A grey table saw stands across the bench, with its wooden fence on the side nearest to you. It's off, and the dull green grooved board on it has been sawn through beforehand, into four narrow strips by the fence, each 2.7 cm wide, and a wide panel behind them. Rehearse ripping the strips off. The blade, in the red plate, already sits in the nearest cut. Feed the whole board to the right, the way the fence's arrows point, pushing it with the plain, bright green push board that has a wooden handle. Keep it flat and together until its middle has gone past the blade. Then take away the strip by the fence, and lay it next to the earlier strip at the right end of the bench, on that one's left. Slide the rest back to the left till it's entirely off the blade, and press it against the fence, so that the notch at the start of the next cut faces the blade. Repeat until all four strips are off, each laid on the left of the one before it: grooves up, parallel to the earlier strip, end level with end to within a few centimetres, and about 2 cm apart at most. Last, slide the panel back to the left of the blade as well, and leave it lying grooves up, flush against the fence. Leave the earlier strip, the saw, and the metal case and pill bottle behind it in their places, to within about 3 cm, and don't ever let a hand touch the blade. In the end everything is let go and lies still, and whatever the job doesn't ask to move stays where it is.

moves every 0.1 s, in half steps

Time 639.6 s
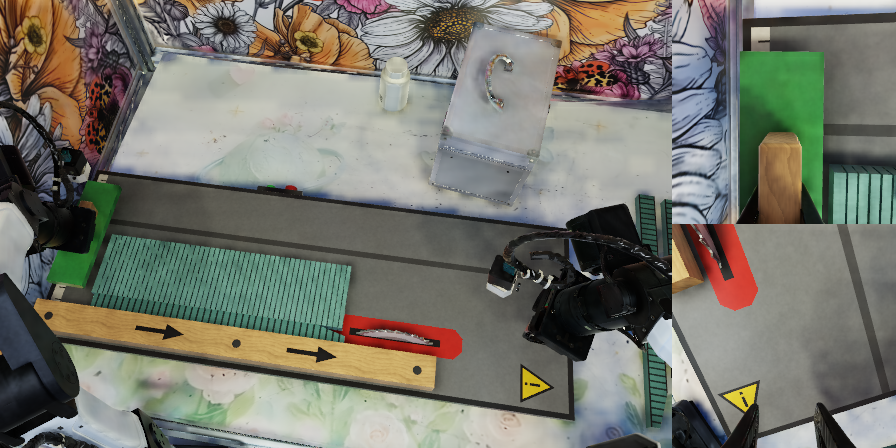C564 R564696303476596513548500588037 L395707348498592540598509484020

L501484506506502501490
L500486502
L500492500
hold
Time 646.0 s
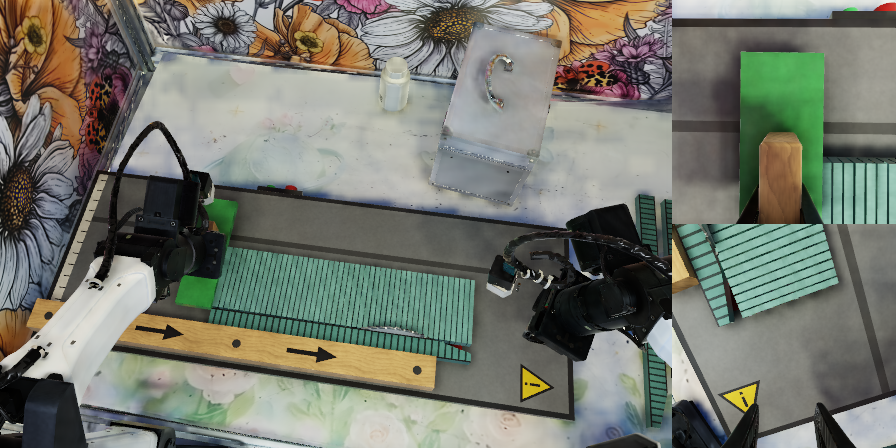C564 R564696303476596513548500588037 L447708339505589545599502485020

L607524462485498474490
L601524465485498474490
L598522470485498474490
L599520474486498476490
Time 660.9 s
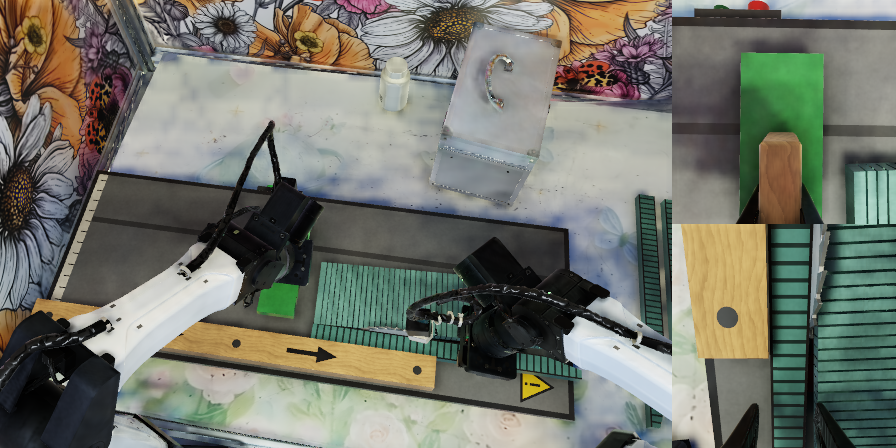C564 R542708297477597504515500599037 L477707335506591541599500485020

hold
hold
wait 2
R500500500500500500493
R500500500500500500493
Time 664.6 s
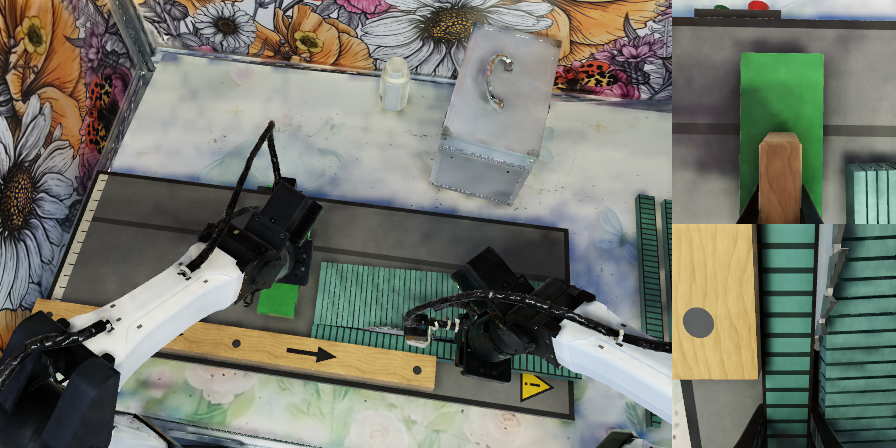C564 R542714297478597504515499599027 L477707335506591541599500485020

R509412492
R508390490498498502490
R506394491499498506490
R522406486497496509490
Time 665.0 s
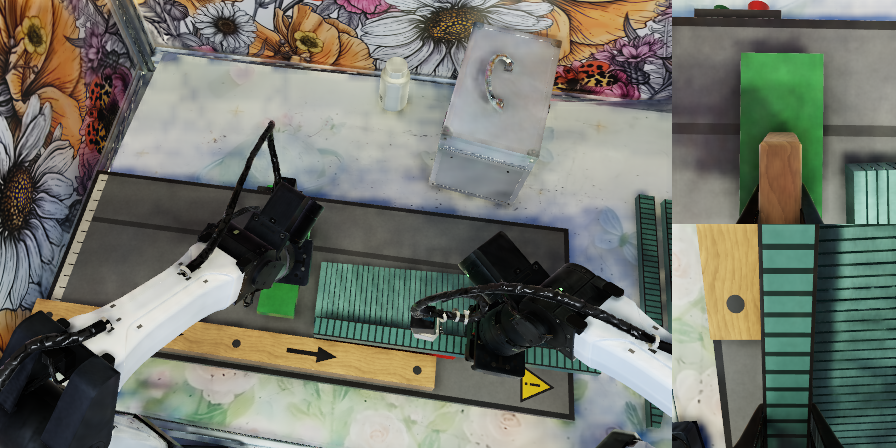C564 R544702296479598504515499599027 L477707335506591541599500485020

R540418485500494510490
R564446482499494506490
R573466479499492506490
R576480480501496506490
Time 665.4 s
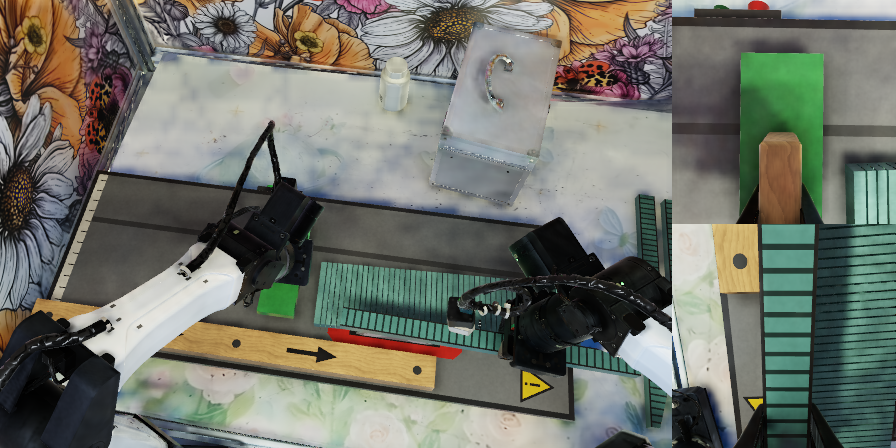C564 R555695295478597505518499598027 L477707335506591541599500485020

R576492480499498504490
R574496485499506504490
R574494493501512506490
R573494501503520506490
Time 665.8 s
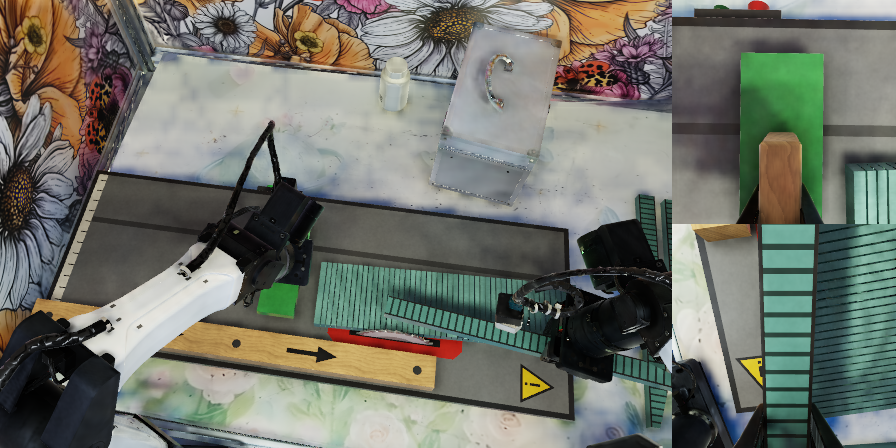C564 R569695295479597507529500596027 L477707335506591541599500485020

R572494505503526506490
R570498514503532506490
R567500521501538506490
R566500529503542506490 L498476500
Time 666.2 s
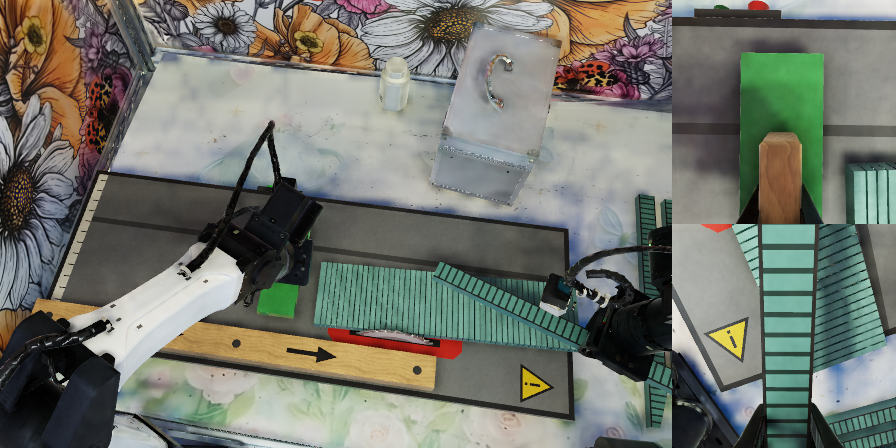C564 R583695297481598511551500586027 L477707335506591541599500485020

R565498535503544506490 L496452501
R564494539507546505490 L513442502500500502490
R562488542511548502490 L529442501499498504490
R559484544512550500490 L551464491
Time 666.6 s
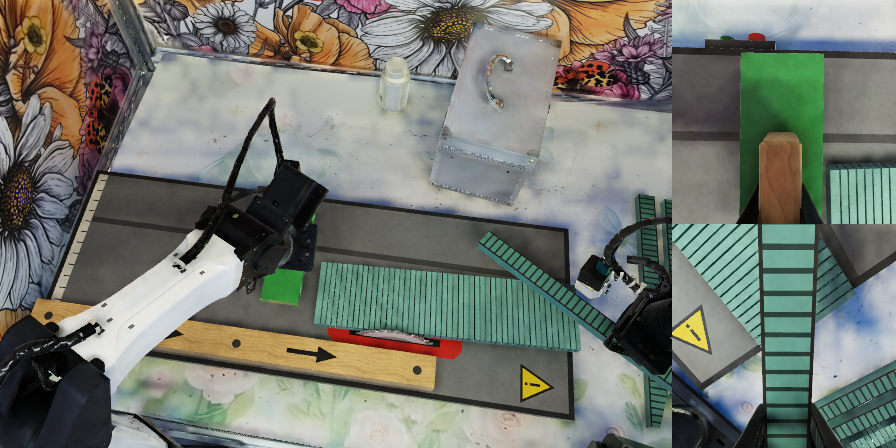C564 R593697299484598514571502571027 L481698338508590543599499485020

R559482546512552498490 L566490482497498507490
R557484547510554498490 L570512473496496509490
R559486546508558499490 L566516472494494509490
R555486547510560498490 L566508480497492509490
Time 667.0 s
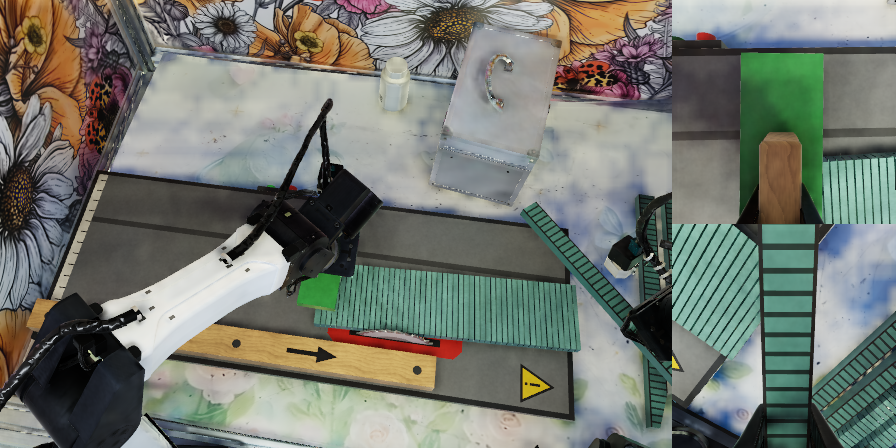C564 R600698303488598518587502549027 L495698335508591540598499482020

R553484547509560496490 L567500486501490506490
R550484550511560496490 L567498486503490506490
R550484552511562496490 L564502484501490508490
R546484555511562496490 L564504484501492508490
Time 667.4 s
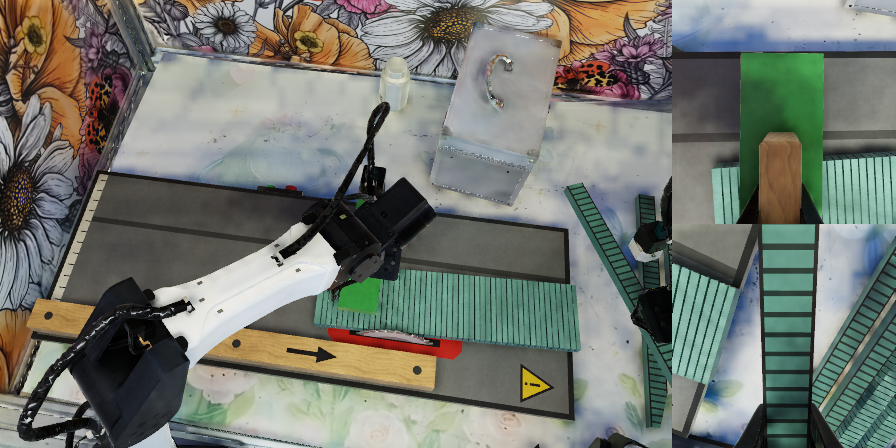C564 R605699307494598520597502523027 L510698333509591541598498482020

R545486557511564496490 L562506485500492510490
R543498557511562496490 L560504483500492510490
R541512556511560496490 L558504483500492512490
R536532552513548494490 L557506480502492512490
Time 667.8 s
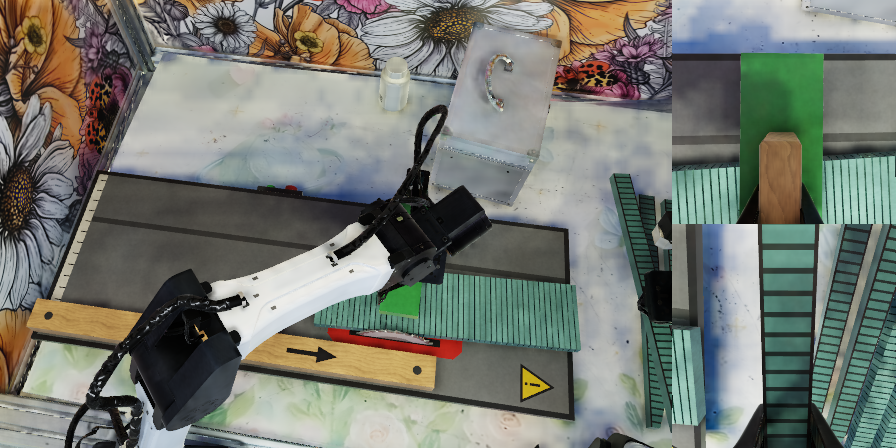C564 R610702312500598520600501494027 L525698331510591541598497482020

R531550549513536494490 L555506478502492512490
R525566536511524494490 L552510470502492512490
R520570533511514494490 L551510464500492512490
R518562531513508492490 L542512462502494512490
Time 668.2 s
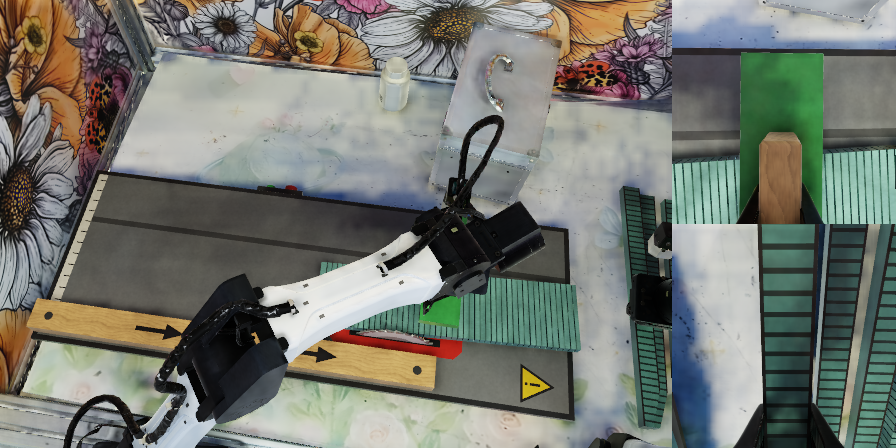C564 R611714313502598518598502482027 L539698327511591541598496483020

R518550533515504491490 L534514461502494512490
R519538535515502491490 L520516466502494512490
R519518535515500491490 L500512480502494514490
R516514530513500492490 L492518491504494511490
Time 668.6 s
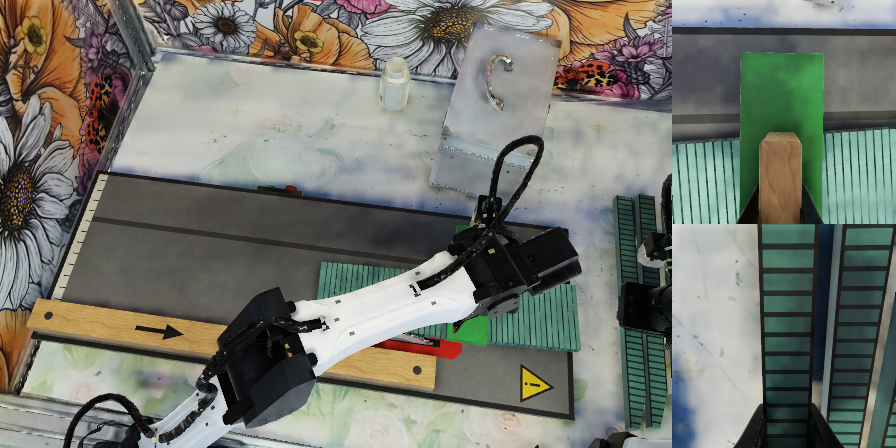C564 R611722313502598520598501481027 L547699321511591540598496482020

R512514524511500494490 L489522496506494509490
R509518519507500495490 L490526502505494507490
R509516515506500497490 L492528501505496507490
R509506517505500495490 L486534501506496511490
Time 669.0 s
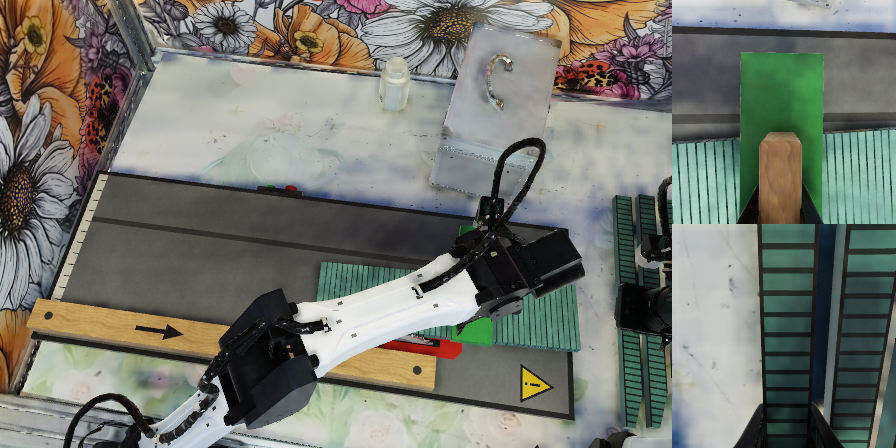C564 R612725314503598521598501481027 L548699322513590541598493483020

R508502513 L480540500504496513490
R506500511 L475544498503496516490
R506500511 L473544499503496516490
R506500511 L475542498502498514490
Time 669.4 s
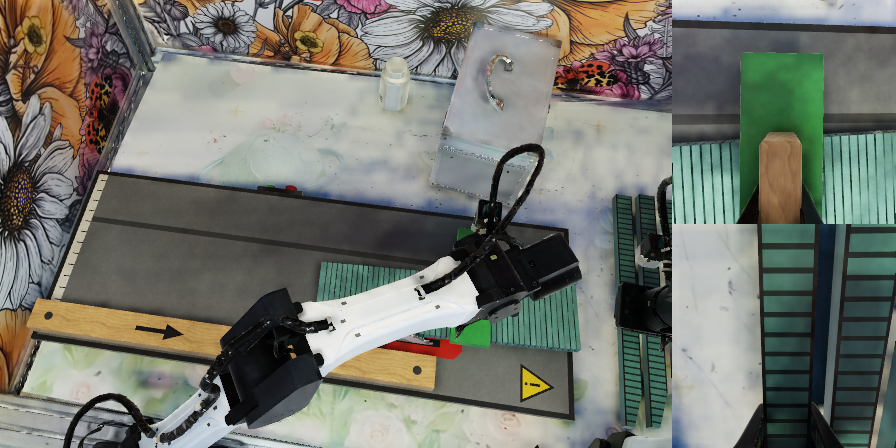C564 R612725314504598522598501481027 L548703321512591540598495483020

R506500511 L475534498504498513490
R506500509 L477526498504498513490
R505498507 L481518497504498511490
R505498505 L480516500504498511490
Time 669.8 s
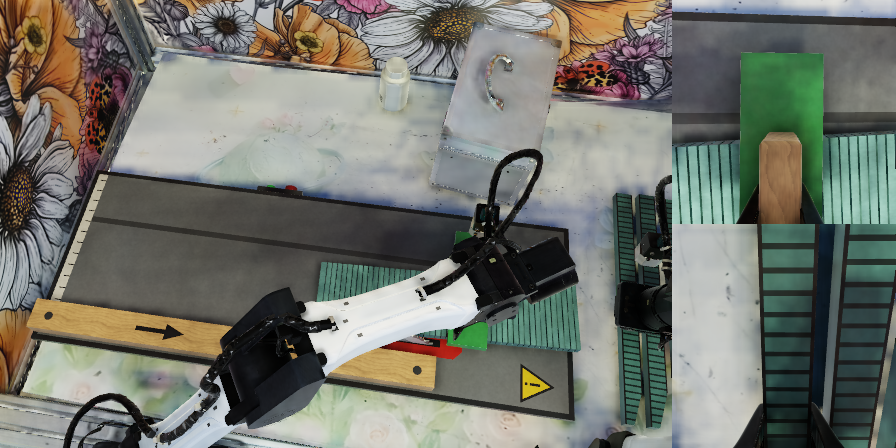C564 R612725315504597522598500481027 L547704321511591540598495483020

R503498504 L480516500504498511490
R503498504 L480516500504498511490
R503496504 L480516500504498511490
R501498504 L484512499502498510490
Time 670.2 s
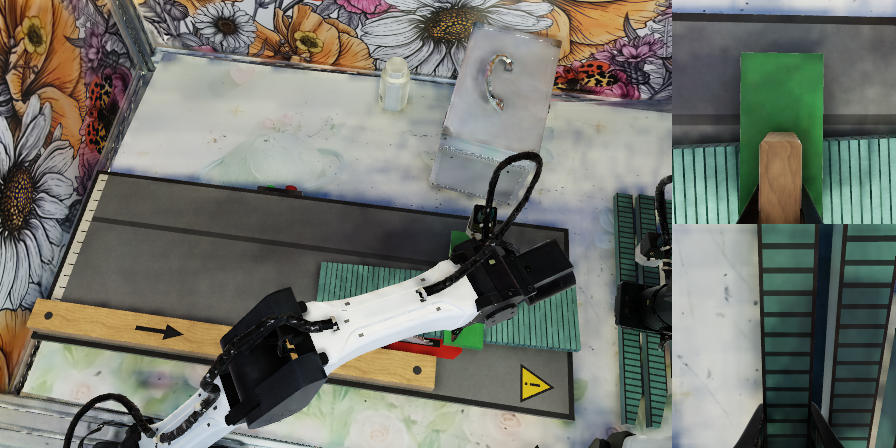C564 R612725315505597522598499481027 L546706322508590542599498484020

R501498504 L489506498501498506490
R501498504 L493504497
R501498504 L495504497
R501498504 L496504499
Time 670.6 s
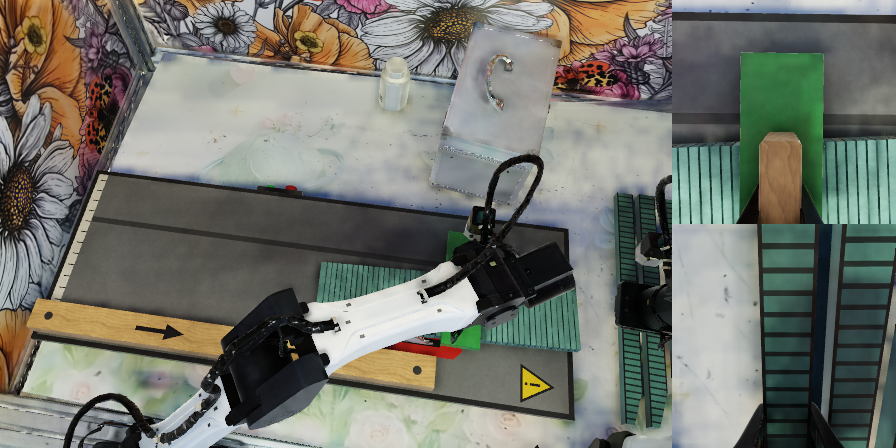C564 R612725315505597522598499481027 L545706322507590542599500484020

L498504498
hold
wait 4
R500504502
R498508502 L500502500
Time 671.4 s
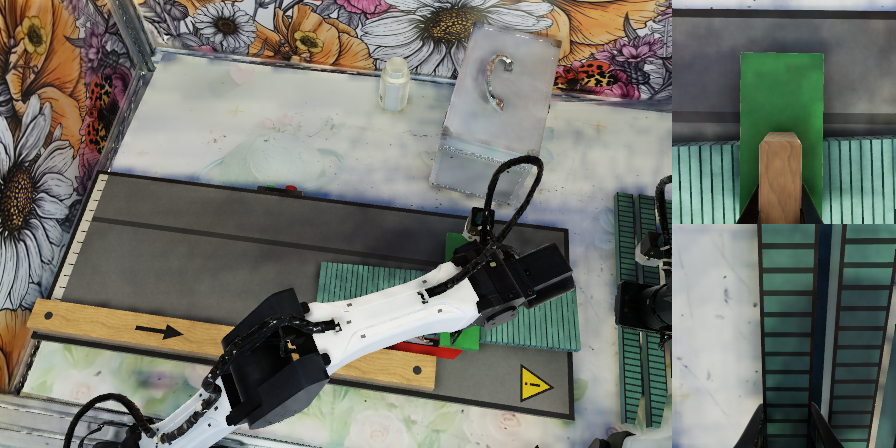C564 R612725316505597522598499481027 L545707322506590542599501485020

R498508502502500502514 L500502500500500500529
R498506500502500502509 L500502500500500500529
R497506496500500502507 L500502500500500500524
R496506491 L501504496
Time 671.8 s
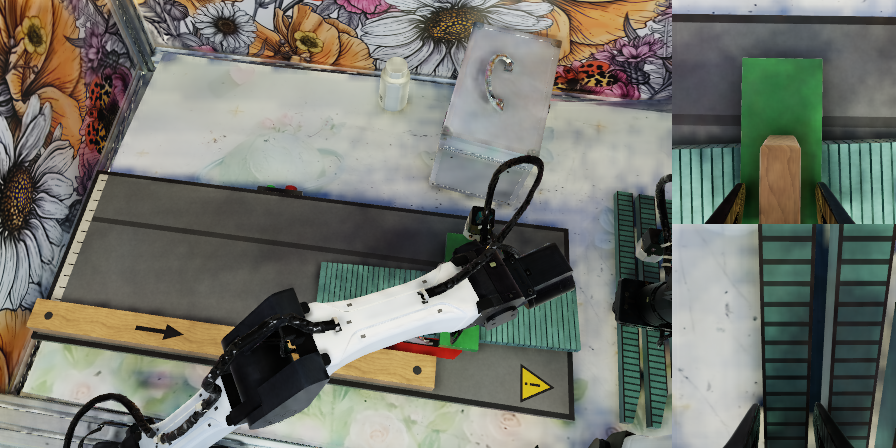C564 R613725318506597525598499481035 L545706322506590543599501485047

R494508487 L499504496
R493508485 L499504496
R493508485 L499504496
R491480481494500503500 L493484493496500503500
R490450477492500503500 L486462490495500507500
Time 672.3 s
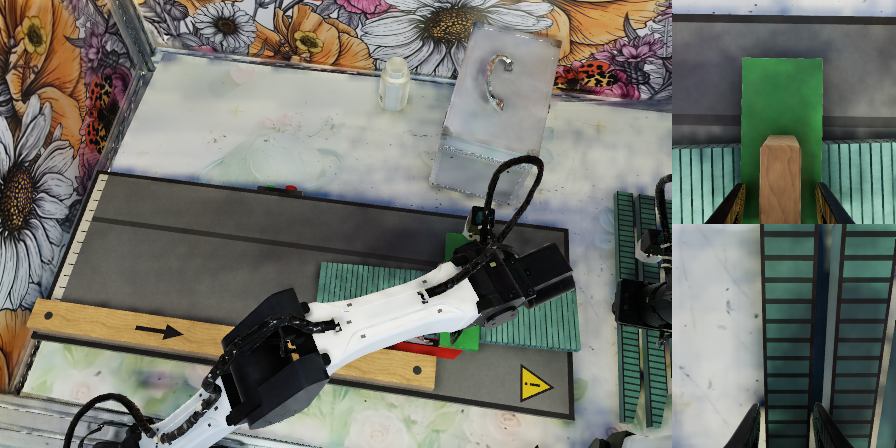C564 R612725316505597523598500481035 L544706322505590543599501485047

R490410479 L487426494494498503500
R496376489 L489398496496496499500
R486380488500502500500 L472416501495486493500
R472398481496504503500 L452446503490478492500
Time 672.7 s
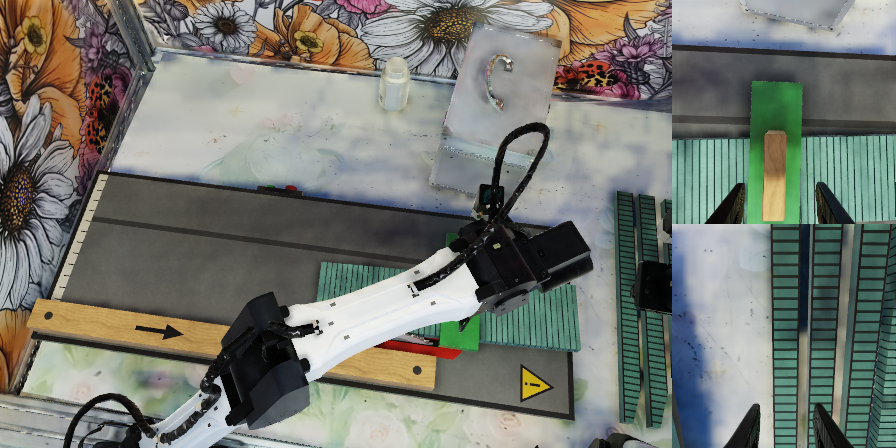C564 R612707318506596527598499481035 L545692322509589544599496488047

R465424474492504503500 L441470500488474490500
R450438481494504503513 L429474511487464484460
R441442488500504500513 L422472516489458475460
R428456493504504499507 L423478522489454474472
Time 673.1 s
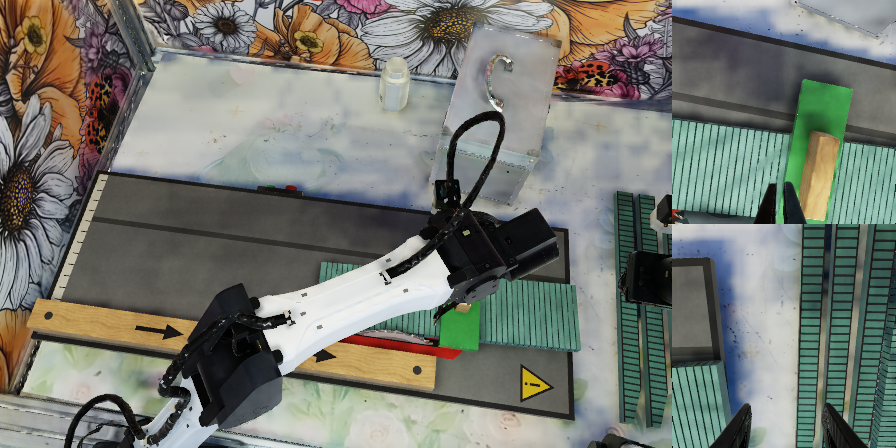C564 R603698317504596527599501483047 L533691324503591541600494505003

R426468493506506497500 L426486530491452471495
R424480497506510497500 L435492536491452471500
R427488499508510497500 L435500536489452474500
R427490501508512497500 L435500534489452474500
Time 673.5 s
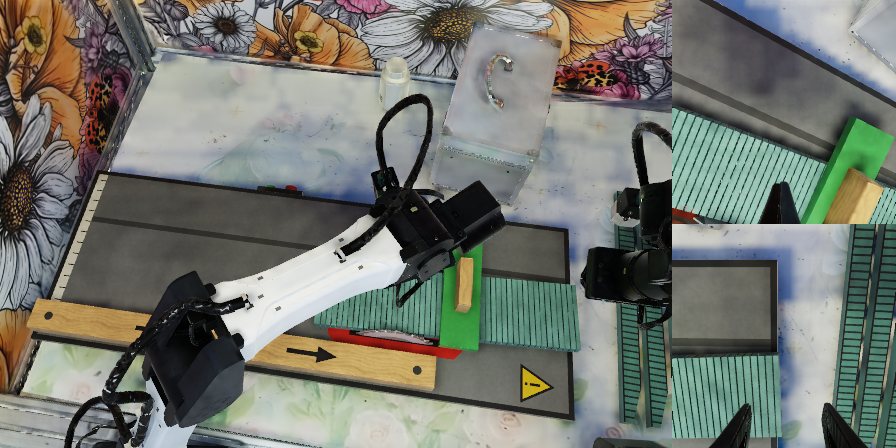C564 R588694318503595531599502486047 L520693330502593537594486531000

R430490505509514496500 L435498532491454473500
R431490510509514496500 L433496532491454473500
R432490518509514496500 L435496532491454473500
R431488521511514496500 L435496534491454473500
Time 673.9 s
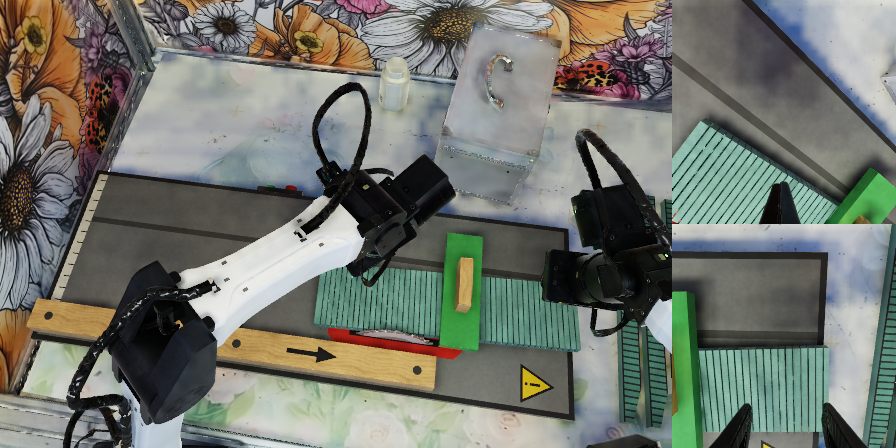C564 R574694318503595532599502487047 L507695336501594534582480553000

R427486525514512498500 L435500532491454475500
R425480526516512497500 L435500532491454475500
R425478526516512497500 L435500532491454475500
R423478526516512497500 L434500530491454475500
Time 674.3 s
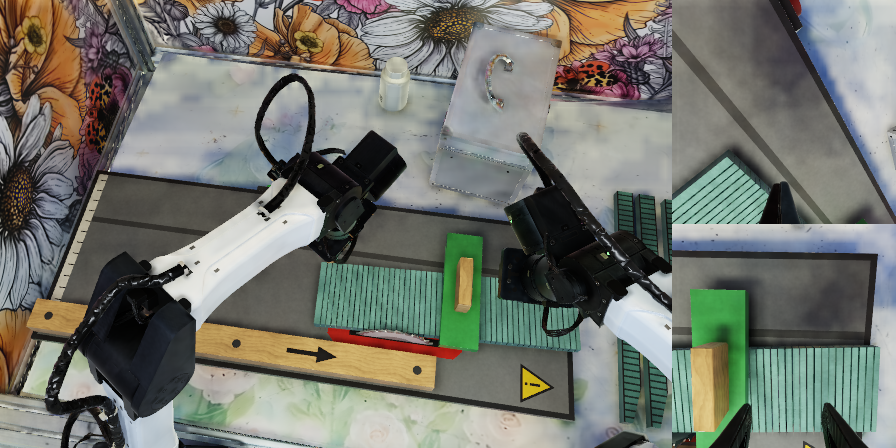C564 R560693319503594534599501488047 L495698343501595530564476573000

R423478524516512497500 L432500530491454475500
R425484524518510497500 L434500530493454475500
R423486526518510499500 L434500530493456475500
R451512519514508498500 L434504530491456475500
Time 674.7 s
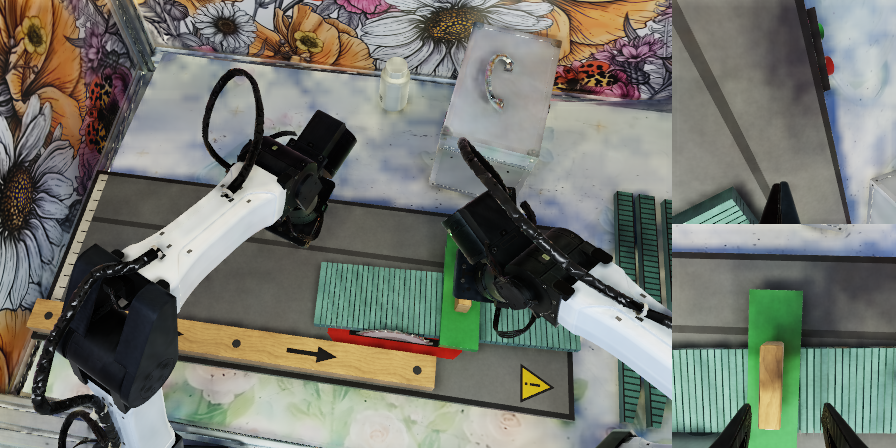C564 R546693320503593538599502488047 L483700349501596527542475587000

R476530514509508496500 L438506527491458475500
R498528513507508495500 L458502518493470481500
R508520509507506493500 L472510515491478485500
R506508511507504495500 L482514515492482487500
